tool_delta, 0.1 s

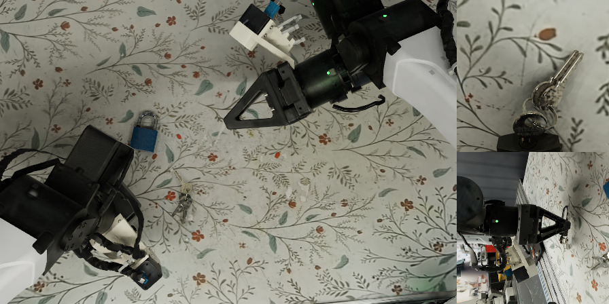R 29 592 139, -88 31 -37, 23 94 25, 20. L -141 720 27, 12 99 3, -74 11 -66, 32. Camera 760, 3 99 16, 100 -3 0

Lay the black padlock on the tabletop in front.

R500500500500500500500 L487532510485494499468
